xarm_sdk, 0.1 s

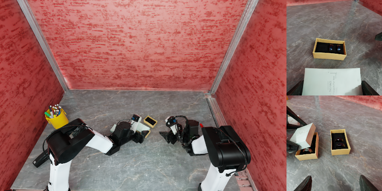R 356 -168 61, 60 69 -41, 75 -66 -1, 63. L 363 -29 52, 67 -60 -43, -61 -78 14, 79. Camera -117 -52 815, 71 1 -71, 2 -100 0
right.set_servo_cartesian([355.9, -168.1, 60.7, -178.3, -66.1, 46.9])
right.set_gripper_position(560)
left.set_servo_cartesian([363.4, -29.3, 51.6, 161.7, -62.7, -21.7])
left.set_gripper_position(703)

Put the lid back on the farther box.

right.set_servo_cartesian([356.0, -168.0, 60.6, -178.2, -66.0, 46.8])
right.set_gripper_position(567)
left.set_servo_cartesian([362.9, -25.6, 44.4, 163.6, -61.4, -22.8])
left.set_gripper_position(676)
